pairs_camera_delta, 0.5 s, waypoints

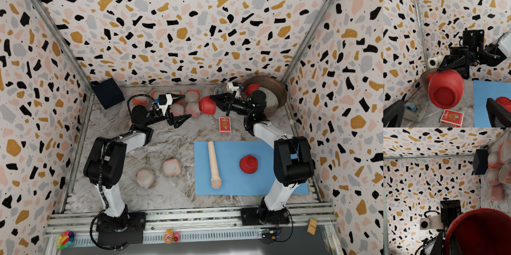R 89 -125 883, -94 -31 14, -4 51 86, 9. L -25 -88 858, 95 -30 -1, 27 86 -43, 94. Camera 978, 1 -49 -87

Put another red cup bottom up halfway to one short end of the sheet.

R: position x=-10 y=+2 z=-27 rotation rx=+2.1 ry=-3.9 rz=+3.4 grip=-6 | L: position x=+0 y=+0 z=+0 rotation rx=+0.1 ry=+0.0 rz=+0.0 grip=+1
